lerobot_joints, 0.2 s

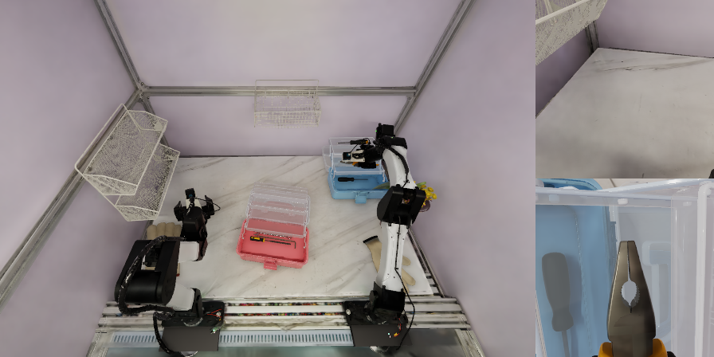R joints -11 146 148 -64 -18 -100, 590 -360 132, 48 22 -85, 87 1 50, 35. L joints -2 86 19 52 -22 2, 376 354 130, 90 35 -25, 33 -94 -11, 92. Camera -110 63 877, 63 -1 -78, -1 -100 1
{"right_j1.pos": -11.1, "right_j2.pos": 146.2, "right_j3.pos": 147.9, "right_j4.pos": -64.5, "right_j5.pos": -17.8, "right_j6.pos": -100.5, "right_grip.pos": 38, "left_j1.pos": -1.9, "left_j2.pos": 86.2, "left_j3.pos": 18.9, "left_j4.pos": 51.6, "left_j5.pos": -22.5, "left_j6.pos": 1.8, "left_grip.pos": 100}

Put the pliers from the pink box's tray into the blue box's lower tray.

{"right_j1.pos": -10.7, "right_j2.pos": 147.9, "right_j3.pos": 145.3, "right_j4.pos": -61.5, "right_j5.pos": -17.9, "right_j6.pos": -100.1, "right_grip.pos": 27, "left_j1.pos": -1.9, "left_j2.pos": 86.2, "left_j3.pos": 18.9, "left_j4.pos": 51.6, "left_j5.pos": -22.5, "left_j6.pos": 1.8, "left_grip.pos": 100}
